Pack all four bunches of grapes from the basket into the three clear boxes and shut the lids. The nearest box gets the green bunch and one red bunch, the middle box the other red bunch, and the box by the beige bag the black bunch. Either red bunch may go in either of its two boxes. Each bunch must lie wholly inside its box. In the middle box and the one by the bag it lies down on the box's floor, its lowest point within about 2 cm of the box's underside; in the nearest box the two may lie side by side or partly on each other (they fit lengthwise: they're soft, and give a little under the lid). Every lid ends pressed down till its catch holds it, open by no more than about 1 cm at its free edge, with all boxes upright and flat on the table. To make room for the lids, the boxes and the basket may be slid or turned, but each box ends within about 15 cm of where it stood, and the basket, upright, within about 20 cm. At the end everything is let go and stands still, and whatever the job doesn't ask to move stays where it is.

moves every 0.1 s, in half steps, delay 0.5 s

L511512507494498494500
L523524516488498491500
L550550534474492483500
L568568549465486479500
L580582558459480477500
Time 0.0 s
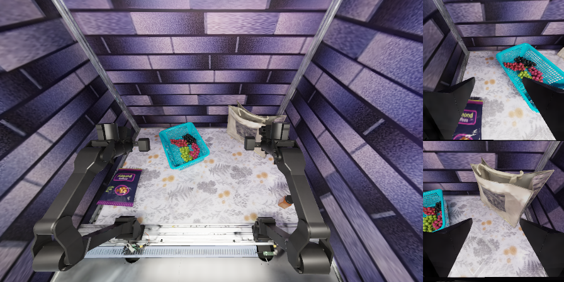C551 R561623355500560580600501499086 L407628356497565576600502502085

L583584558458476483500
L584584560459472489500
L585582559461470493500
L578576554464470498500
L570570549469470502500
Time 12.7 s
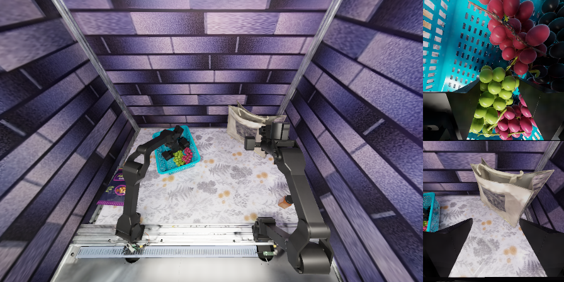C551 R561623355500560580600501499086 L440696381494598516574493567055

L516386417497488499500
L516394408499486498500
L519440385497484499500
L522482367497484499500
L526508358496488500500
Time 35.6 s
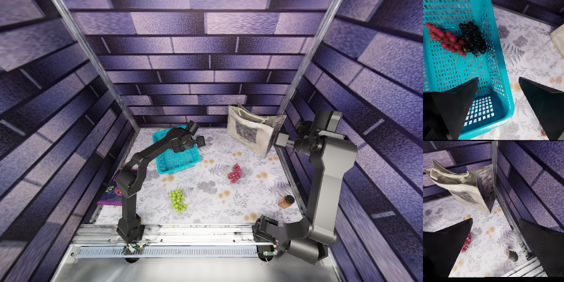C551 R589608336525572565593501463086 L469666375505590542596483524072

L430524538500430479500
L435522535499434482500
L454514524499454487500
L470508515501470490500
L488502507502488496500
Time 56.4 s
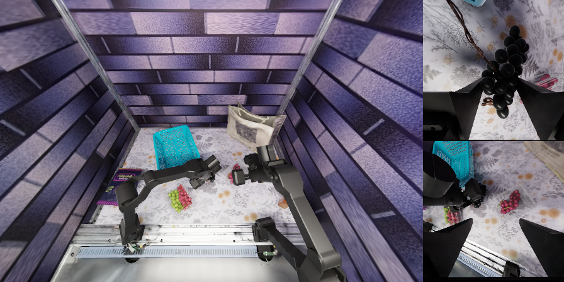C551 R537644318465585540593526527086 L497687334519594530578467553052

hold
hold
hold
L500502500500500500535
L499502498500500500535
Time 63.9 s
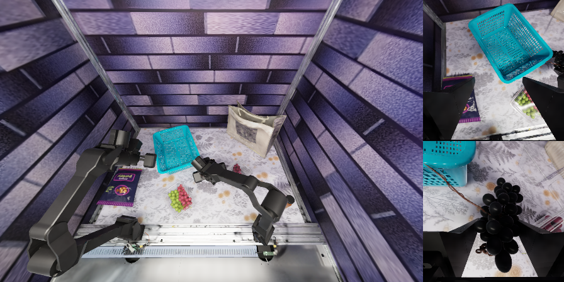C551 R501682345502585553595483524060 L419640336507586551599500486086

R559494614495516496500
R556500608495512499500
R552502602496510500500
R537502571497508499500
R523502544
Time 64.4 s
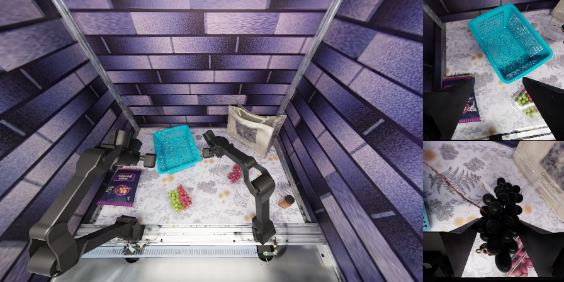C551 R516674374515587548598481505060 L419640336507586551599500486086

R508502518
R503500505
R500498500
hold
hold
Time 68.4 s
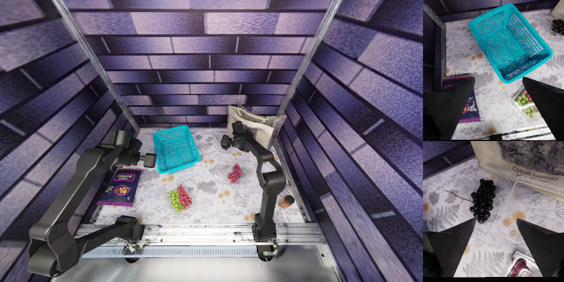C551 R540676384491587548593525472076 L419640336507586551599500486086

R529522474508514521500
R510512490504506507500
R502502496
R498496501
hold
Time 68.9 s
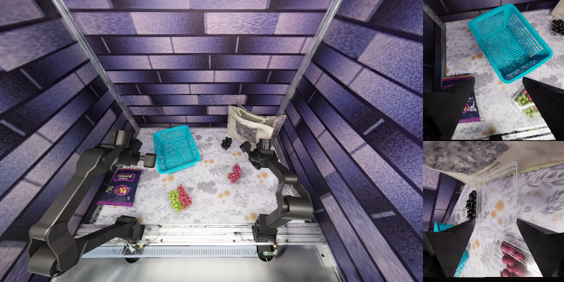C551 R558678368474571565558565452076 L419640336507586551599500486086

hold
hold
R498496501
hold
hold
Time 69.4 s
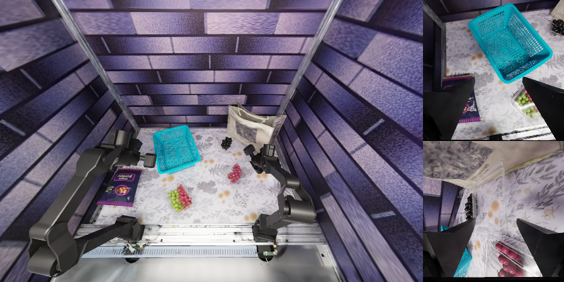C551 R561680365473568568552570451076 L419640336507586551599500486086

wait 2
R497504506500498500510
R494508510501496502510
R489512518501496502505
R487514521500494500500
R483516526502494499500
R486516527502494499500
R486518527500494500500
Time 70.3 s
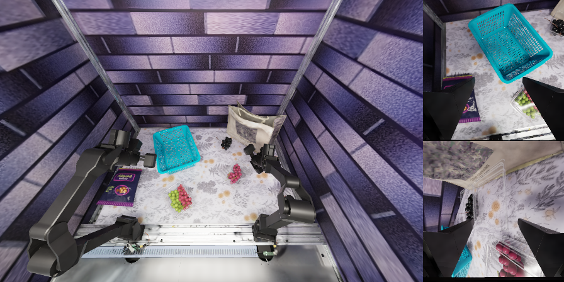C551 R560680366473568568552570451084 L419640336507586551599500486086

R486516527500494500500
R483518526500494500500
R481518527500494500500
R488492516
R499466505
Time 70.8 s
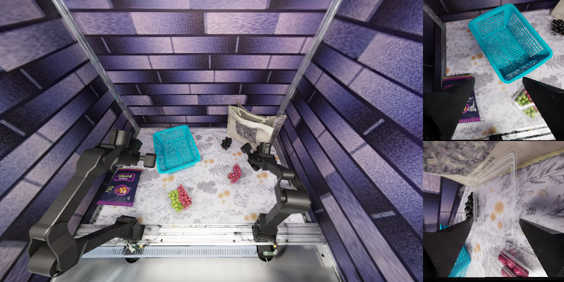C551 R557684372469567567554570455085 L419640336507586551599500486086

R501440497503494494500
R495430491506488487500
R479420491511476480500
R466420494514468476500
R452422500516460472500
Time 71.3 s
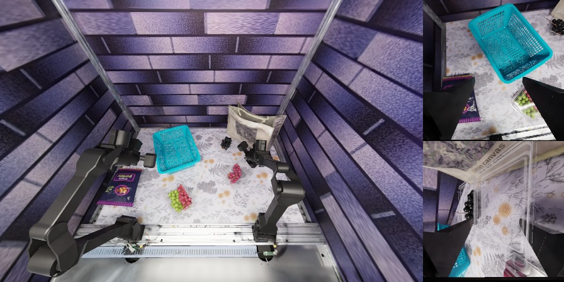C551 R553685377466567566556570457085 L419640336507586551599500486086

R443430505517458469500
R433442516515456470500
R428452523514454469500
R425468534507462473500
R426480543500470477500
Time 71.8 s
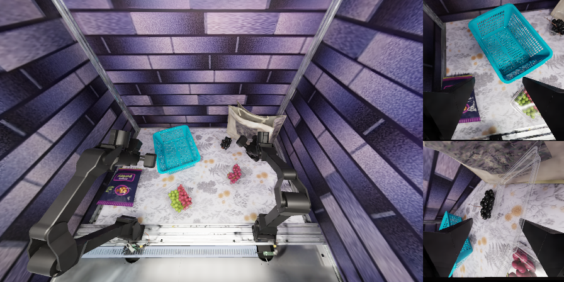C551 R549667376464567565572564474085 L419640336507586551599500486086

R428498551493482483500
R428512551490486487500
R431528549490490487500
R438538548490492487500
R446552543493494488500
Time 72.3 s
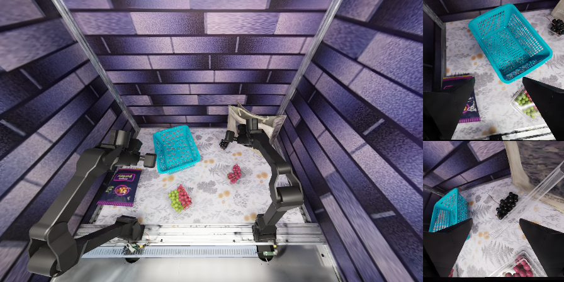C551 R531654383458570558589545510085 L419640336507586551599500486086

R452560537493496488500
R463564528495496491500
R469562523496496493500
R481556516
R487548510
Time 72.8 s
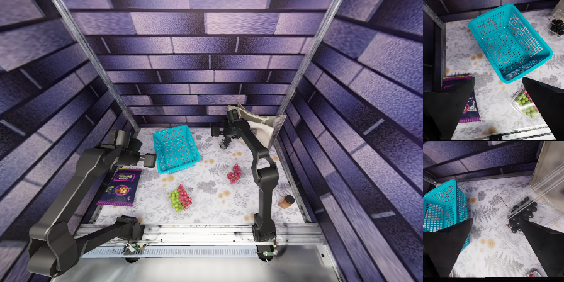C551 R514660395461579548592535517085 L419640336507586551599500486086

R495536503
R498526501
R500514500
R500512500
R501512497
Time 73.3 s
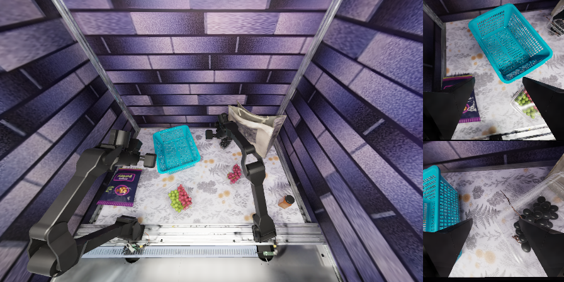C551 R506675401465583544594530518085 L419640336507586551599500486086

R501512497
R501512497
R501510497
R501512497
R501510497
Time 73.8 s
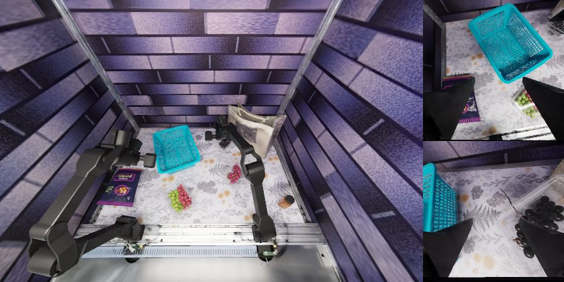C551 R506677402465582545593530519085 L419640336507586551599500486086

R501510497
R501510497
R501510497
R501510497
R501502497
R501494497
R501468497
R501442497
R518426455
R535426413503502501500
R543440392
R541446395504502502500
R530462425
R518476452
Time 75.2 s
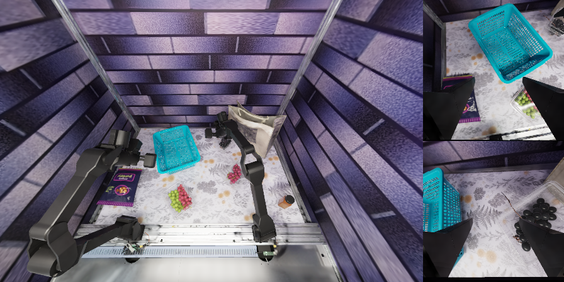C551 R506669400465583544594530519085 L419640336507586551599500486086

R509492479
R504500491
R500502500
hold
hold
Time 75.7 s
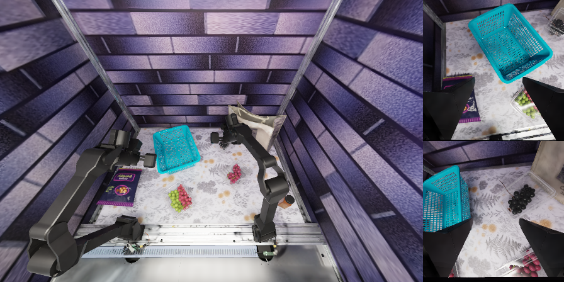C551 R515655378465581546594531518085 L419640336507586551599500486086

hold
hold
hold
hold
hold
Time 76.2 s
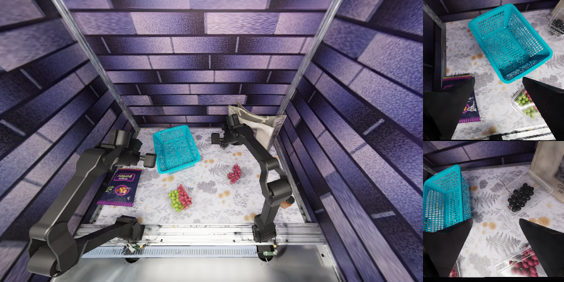C551 R516654376465581546593531518085 L419640336507586551599500486086

hold
hold
hold
hold
hold
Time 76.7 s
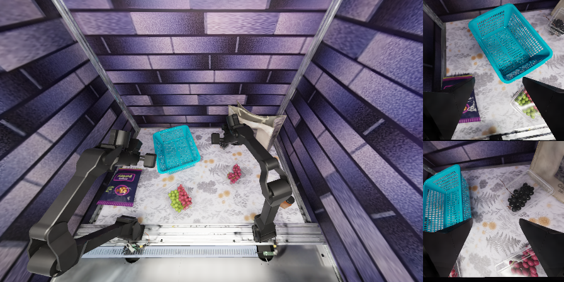C551 R516654376465581546593531518085 L419640336507586551599500486086

hold
hold
hold
hold
hold
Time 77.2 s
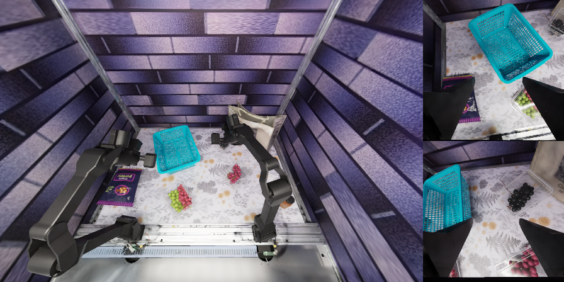C551 R516654376465581546593531518085 L419640336507586551599500486086

done
